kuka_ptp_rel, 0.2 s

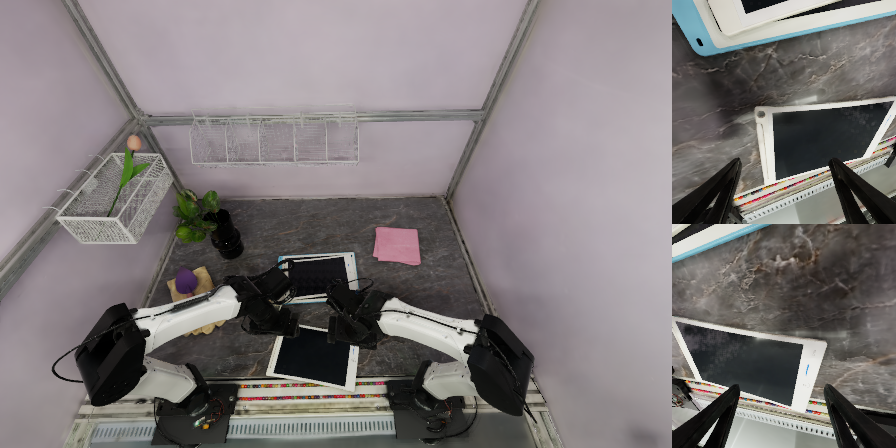R joints 53 76 45 -48 -6 60, 131 -97 60, 2 23 -97, -10 -97 -23, 87. L joints -46 84 50 -49 10 -35, 158 91 56, -7 -24 -97, -17 -95 25, 90. Camera -112 -61 874, 64 -1 -77, -2 -100 0

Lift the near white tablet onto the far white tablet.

R: PTP_REL {A1 6.46, A2 -3.25, A3 -2.83, A4 0.01, A5 1.50, A6 6.97}
R: GRIP(86.8)
L: PTP_REL {A1 -3.90, A2 -3.04, A3 -3.00, A4 0.27, A5 -0.54, A6 -2.72}
L: GRIP(89.7)
